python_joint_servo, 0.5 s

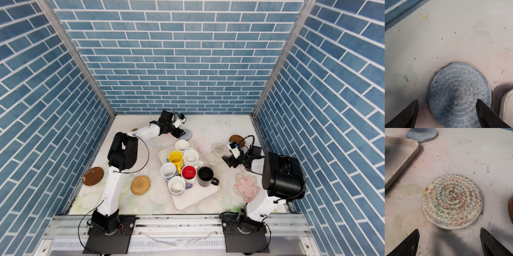R joints -16 102 34 17 -45 -40, 360 -292 31, 62 55 -56, 65 -76 -2, 73. L joints -22 141 111 -19 18 18, 545 14 50, 45 -52 -73, -74 -67 2, 73. Camera -56 -60 801, 64 -1 -77, -1 -100 1
right.servo_j([-0.288, 1.781, 0.588, 0.294, -0.791, -0.700])
right.gripper.move(0.073)
left.servo_j([-0.384, 2.458, 1.929, -0.340, 0.311, 0.312])
left.gripper.move(0.073)

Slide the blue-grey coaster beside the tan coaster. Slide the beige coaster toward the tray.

left.servo_j([-0.426, 2.501, 1.941, -0.236, 0.331, 0.305])
